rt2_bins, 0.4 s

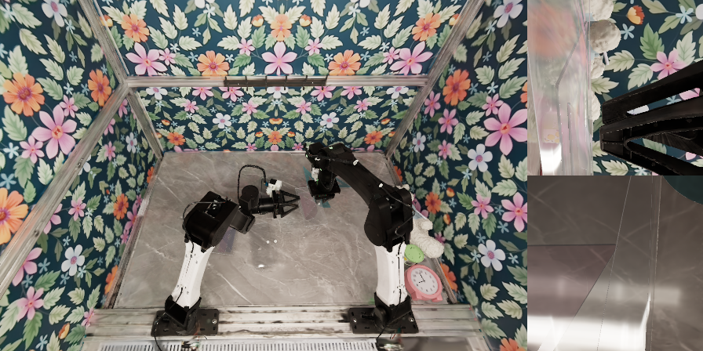R 376 -152 129, -4 -2 -100, 11 -99 2, 21. L 370 -60 127, 10 -99 -1, 3 -1 100, 51. Camera -117 62 902, 62 0 -78, -1 -100 -1

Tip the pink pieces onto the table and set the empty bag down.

0 128 128 128 128 128 128 213 129 121 127 128 128 128 115
